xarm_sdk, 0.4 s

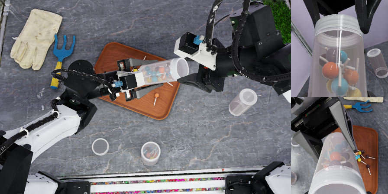R 261 -59 297, 22 73 -65, 97 -24 5, 56. L 278 4 248, 19 -98 3, -87 -18 -47, 54. Camera -17 46 864, 35 -2 -94, -4 -100 1
right.set_servo_cartesian([261.5, -59.3, 296.8, 175.4, -49.2, 79.5])
right.set_gripper_position(508)
left.set_servo_cartesian([278.5, 4.4, 247.5, -86.4, -62.1, -172.2])
left.set_gripper_position(494)

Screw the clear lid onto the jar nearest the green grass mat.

right.set_servo_cartesian([263.6, -54.9, 298.9, 211.8, -40.3, 30.0])
right.set_gripper_position(136)
left.set_servo_cartesian([278.4, 4.4, 251.5, -86.0, -60.6, -172.7])
left.set_gripper_position(118)
